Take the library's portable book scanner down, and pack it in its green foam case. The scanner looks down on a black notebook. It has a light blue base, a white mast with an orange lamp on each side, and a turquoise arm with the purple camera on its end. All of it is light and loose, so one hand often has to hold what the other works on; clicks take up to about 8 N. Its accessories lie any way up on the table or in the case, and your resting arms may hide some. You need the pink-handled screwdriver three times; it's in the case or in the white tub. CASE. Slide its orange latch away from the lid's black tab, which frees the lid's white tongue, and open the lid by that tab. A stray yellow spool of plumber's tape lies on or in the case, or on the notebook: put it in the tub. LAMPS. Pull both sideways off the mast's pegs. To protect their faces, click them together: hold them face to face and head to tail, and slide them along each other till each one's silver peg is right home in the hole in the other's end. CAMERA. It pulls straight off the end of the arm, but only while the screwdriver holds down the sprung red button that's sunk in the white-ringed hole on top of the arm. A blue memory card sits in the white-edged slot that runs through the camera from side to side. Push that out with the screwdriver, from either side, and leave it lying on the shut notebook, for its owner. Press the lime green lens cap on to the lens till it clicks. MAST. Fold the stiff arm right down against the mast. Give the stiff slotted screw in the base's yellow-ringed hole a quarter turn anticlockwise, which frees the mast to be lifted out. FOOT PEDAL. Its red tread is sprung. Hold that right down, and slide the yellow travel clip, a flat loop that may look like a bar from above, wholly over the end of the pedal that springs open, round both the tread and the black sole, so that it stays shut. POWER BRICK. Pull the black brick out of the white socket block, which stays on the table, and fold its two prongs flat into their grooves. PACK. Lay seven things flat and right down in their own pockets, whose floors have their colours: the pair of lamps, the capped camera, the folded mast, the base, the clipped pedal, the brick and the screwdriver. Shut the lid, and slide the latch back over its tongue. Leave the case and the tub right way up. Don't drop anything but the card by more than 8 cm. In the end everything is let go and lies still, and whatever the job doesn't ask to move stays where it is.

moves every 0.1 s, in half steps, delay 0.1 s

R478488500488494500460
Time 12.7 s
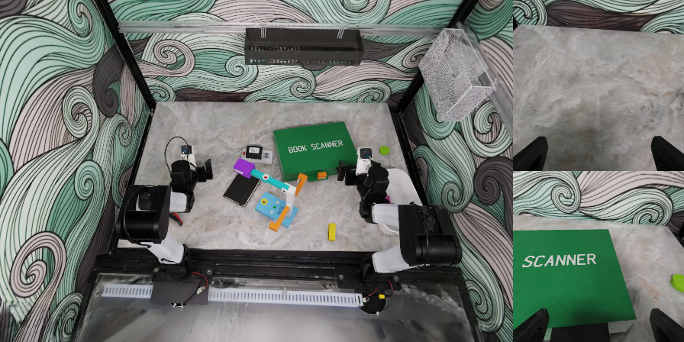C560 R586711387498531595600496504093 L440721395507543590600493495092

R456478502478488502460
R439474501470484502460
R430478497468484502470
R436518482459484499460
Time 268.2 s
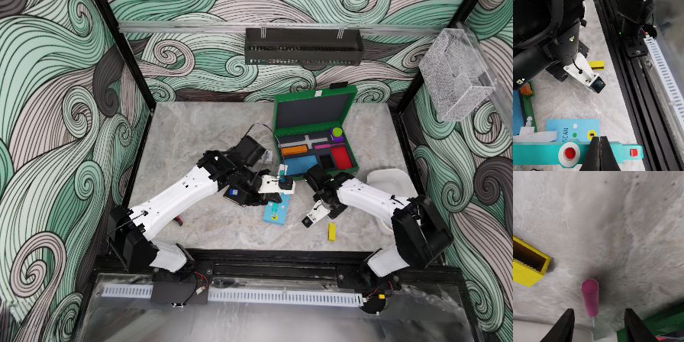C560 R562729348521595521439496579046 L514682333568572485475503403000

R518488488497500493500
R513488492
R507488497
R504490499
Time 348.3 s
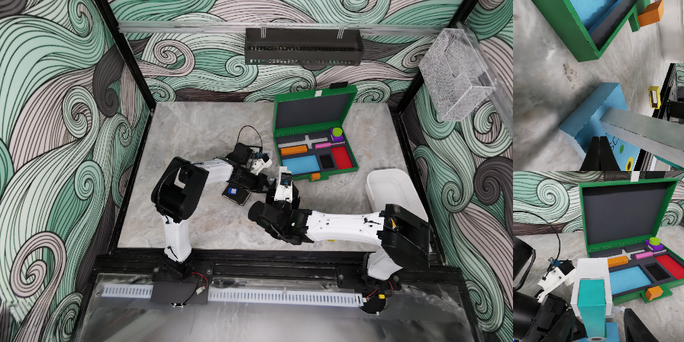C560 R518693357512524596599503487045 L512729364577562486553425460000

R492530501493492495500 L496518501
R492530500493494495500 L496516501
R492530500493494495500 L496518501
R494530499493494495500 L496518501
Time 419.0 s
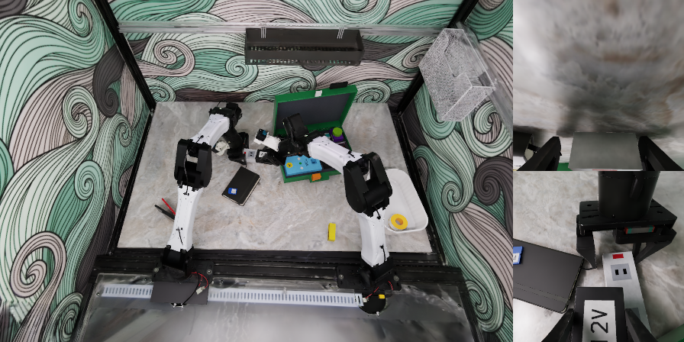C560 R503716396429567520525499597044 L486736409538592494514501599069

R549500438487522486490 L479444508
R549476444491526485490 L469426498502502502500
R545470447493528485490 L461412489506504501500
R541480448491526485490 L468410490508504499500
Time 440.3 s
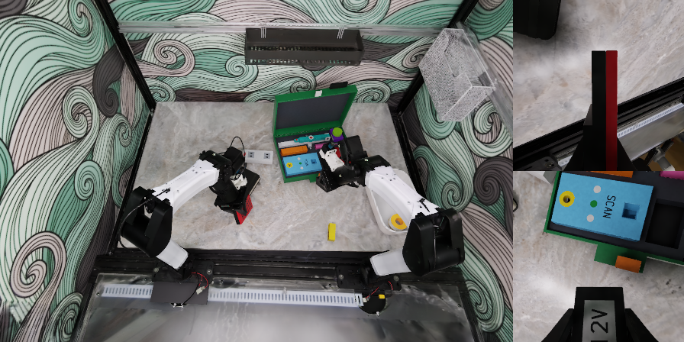C560 R557710368471589536591513540044 L486714336535589470590459486018

R472434546532496518490 L538492485490520481490
R480462536521498512490 L530492484491516485490
R487482529514498508490 L525494483490514488490
R492488524509500504490 L528494485490514488490
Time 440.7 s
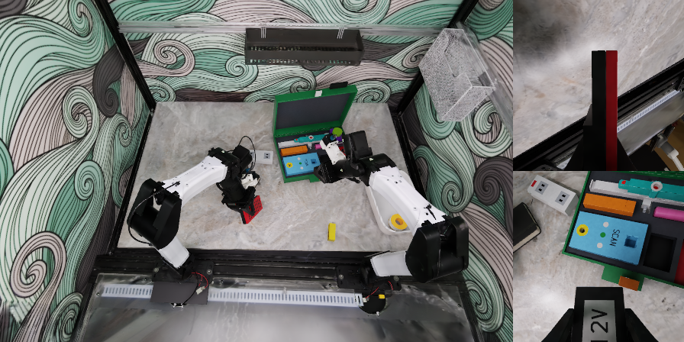C560 R554702372465582545589515543044 L492714336538585465585452477018

R495492519507502503490 L525496483488514488490
R498498513 L523494481488514490490
R499504506 L523494481488514490490
R500508502 L521494482488512490490
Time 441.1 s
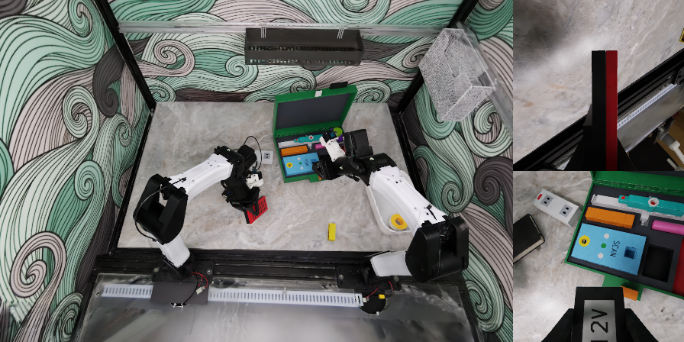C560 R553699374463579549589515544044 L495714336539583460581449472018

R502508500 L515494483488508492490
R502506498 L507494484489504494490
R502502498 L505494485491502496490
L503494485491502496490
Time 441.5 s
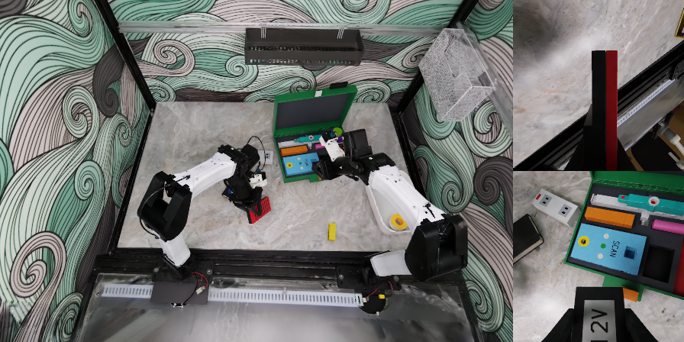C560 R553700374463579548589515543044 L497714336539582458579447470018

L503496485491502498490
L503496485491500498490
L504496487491500498490
R502502498 L502498491
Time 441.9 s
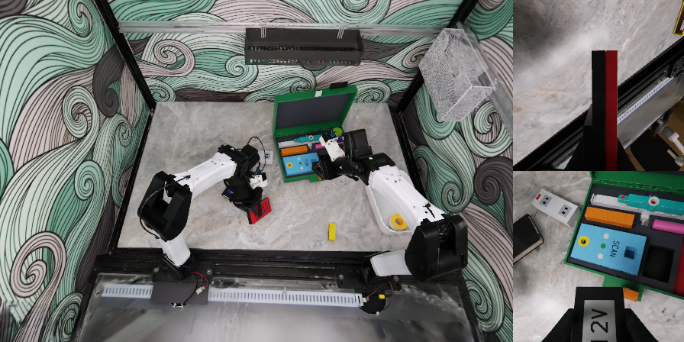C560 R553700374463579548589515543044 L497714335540581456578445470018

L501500494
R504502497
R504502497
hold
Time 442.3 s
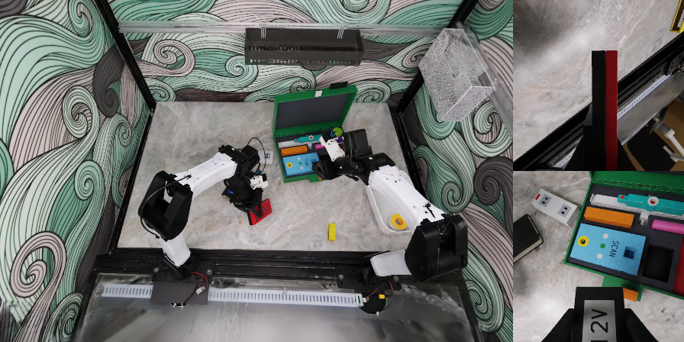C560 R553700374463579548589515543044 L498713334540579454578444472018

hold
R529468501508502499490
R558434503516506499490
R583404509524510500490
R588382512533508502490
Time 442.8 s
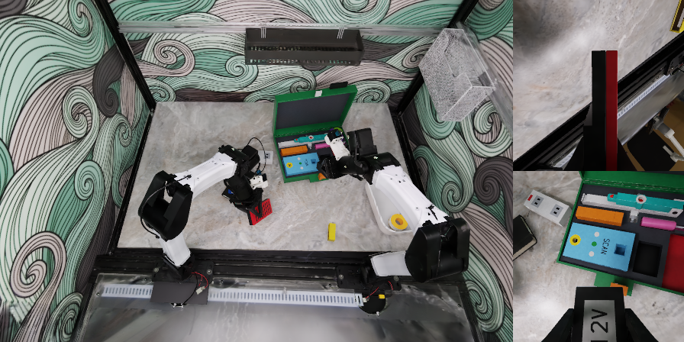C560 R559697375467579551591514539044 L498713334540579454578444472018

R586388516535506502490
R585406521533504502490
R573444533527504503490
R561472546527504505490
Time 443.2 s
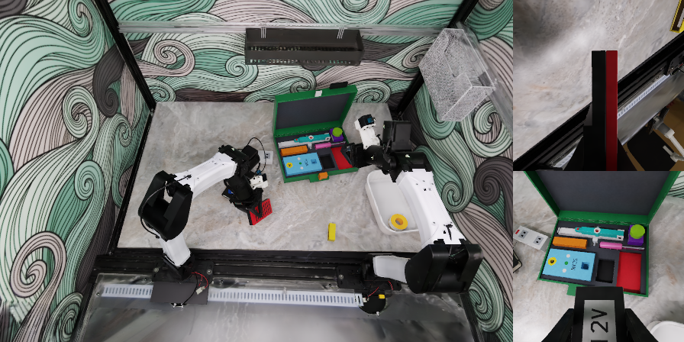C560 R577681379473569567595508529044 L498713334540579454578444472018

R544486553527504505490
R519518559523502504490
R497550562515500505490
R487564561511502506490
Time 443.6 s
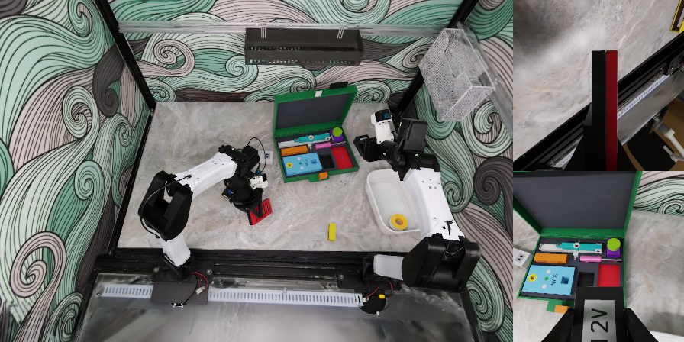C560 R586681386477562575597507524044 L498713334540579454578444472018

R474566558507504507490
R468560555507506507490
R465556551507506505490
R462558546505508503490
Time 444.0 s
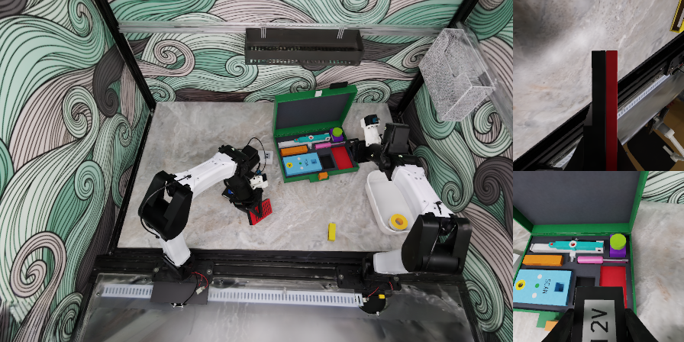C560 R582694392476563574597511522044 L498713334540579454578444472018

R459562542503508504490
R456564537501508504490
R455564533499508504490
R458558528498508502490
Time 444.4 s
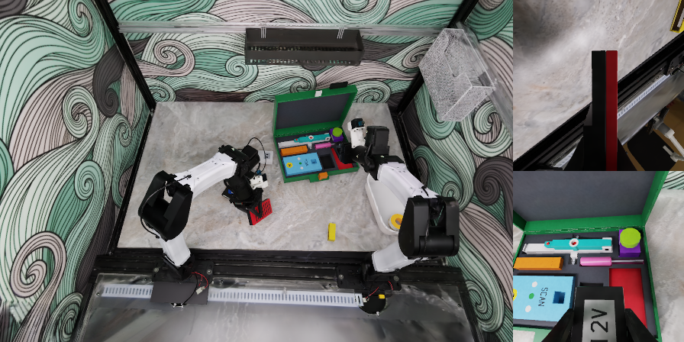C560 R575706397477566572597513519044 L498713334540579454578444472018

R462550523498506502490
R469540518498506502490
R480526514
R488524510
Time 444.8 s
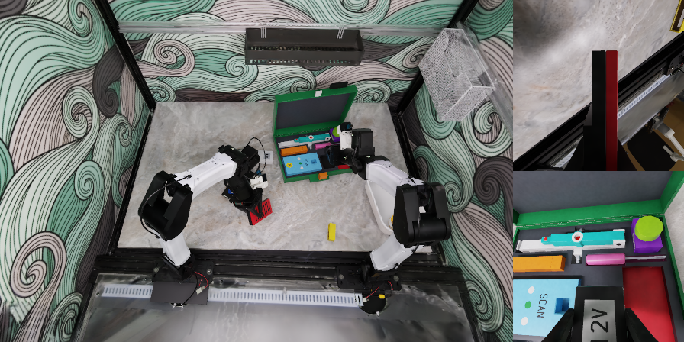C560 R570714399478569569598514517044 L498713334540579454578444472018

R492522510
R491526508
R491530504
R490530502
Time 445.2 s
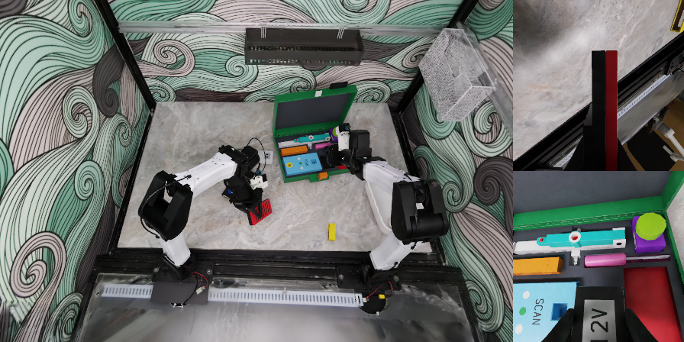C560 R569716401479568570598515515044 L498713334540579454578444472018

R490526502
R490526502
R491524504
R490518502
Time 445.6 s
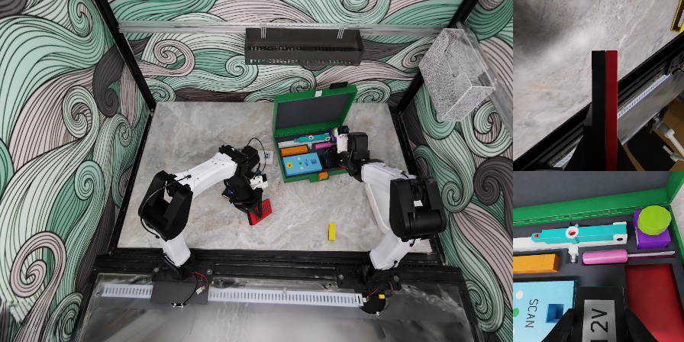C560 R569720401479568570598515515044 L498713334540579454578444472018

R490512502
R490508500
R492510500
R492510500
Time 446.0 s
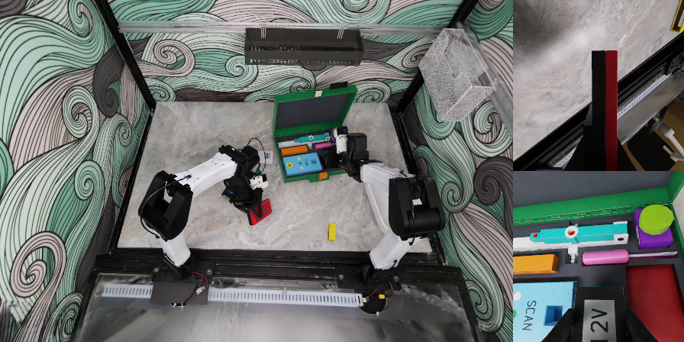C560 R569720401479568570598515515044 L498713334540579454578444472018

R492510500
R494510499
R496506501
R500502500
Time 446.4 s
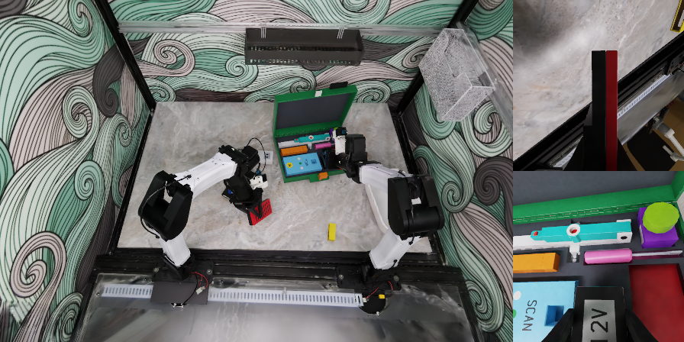C560 R568721401479568571598515516044 L498713334540579454578444472018

hold
hold
hold
hold
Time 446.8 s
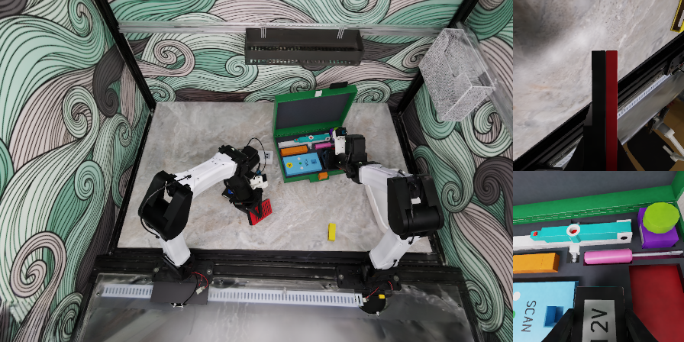C560 R568722401479567571598514516044 L498713334540579454578444472018

R505502503
R509506506498502502490
R509508506
R509510506
R507506507
R508504509
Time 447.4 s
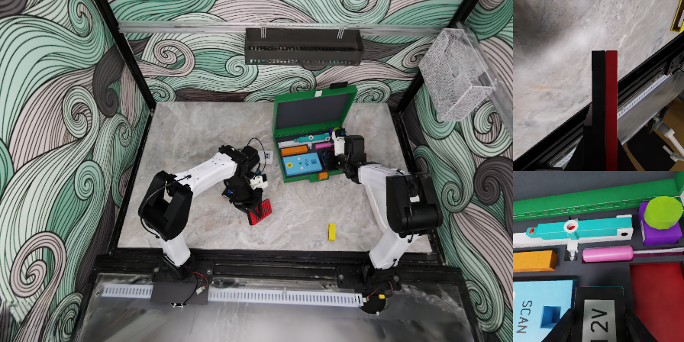C560 R568723401479568570598515515044 L498713334540579454578444472018

R507506507
R509506506
R509506506
R512504508
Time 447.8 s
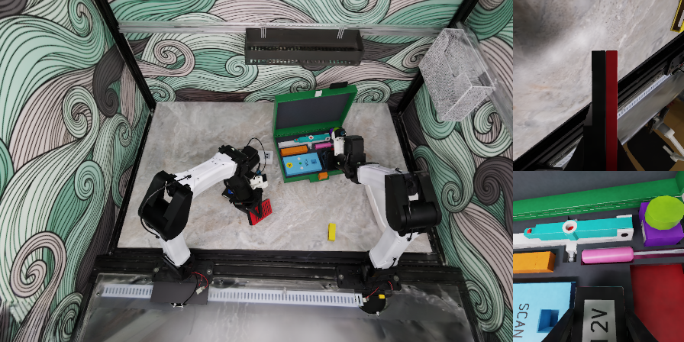C560 R568724402479568571598515515044 L498713334540579454578444472018

R512504508
R512504508
R507504507
R505504507
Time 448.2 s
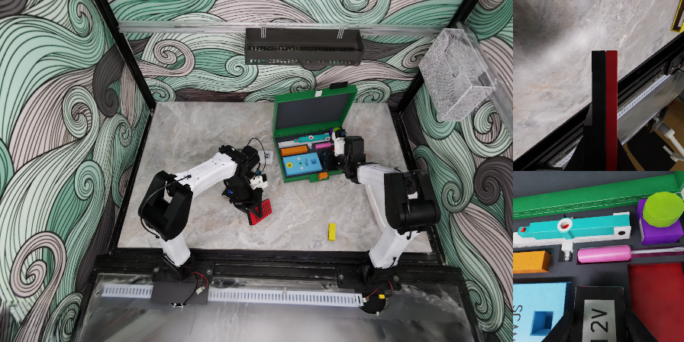C560 R569726402479568570598515515044 L498713334540579454578444472018

R503502506
R499504504
R499504504504498499490
R501506504
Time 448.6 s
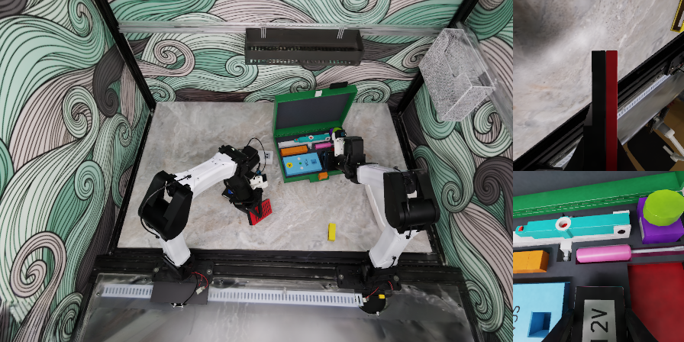C560 R569727402479568570598515515044 L498713334540579454578444472018

R503504504506500497490
R502504502506500497490
R502504502
hold
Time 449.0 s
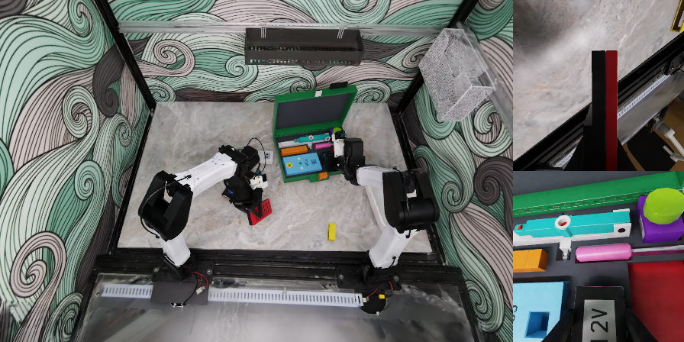C560 R569727402479567571598515515044 L498713334540579454578444472018

hold
hold
hold
R502500502502498498514
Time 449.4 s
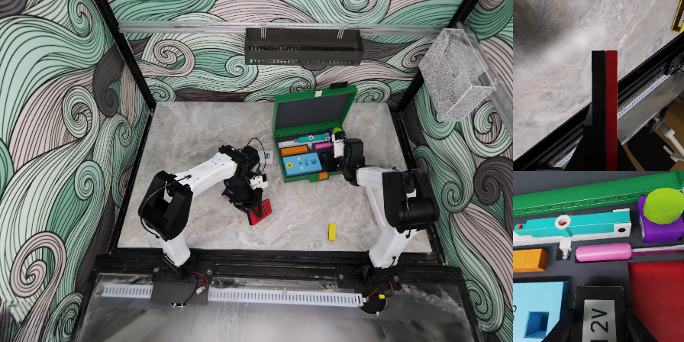C560 R569728402479566572598514515044 L498713334540579454578444472018

R502500502502500498511
R502500502500500498507
R501506496
R501508494
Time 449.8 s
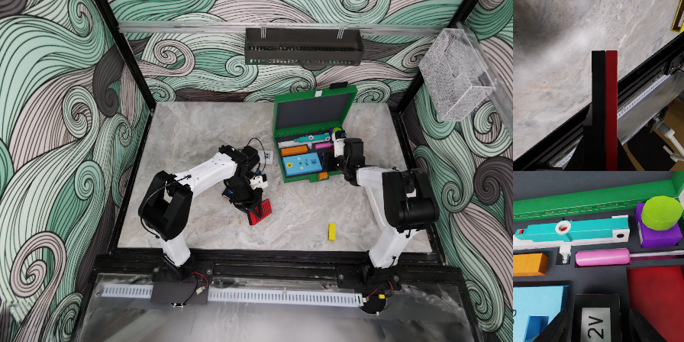C560 R569727403480565573598514515054 L498713334540579454578444472018

R499508494
R499478492
R500448492
R498440466499494494478
R494432446508492490478
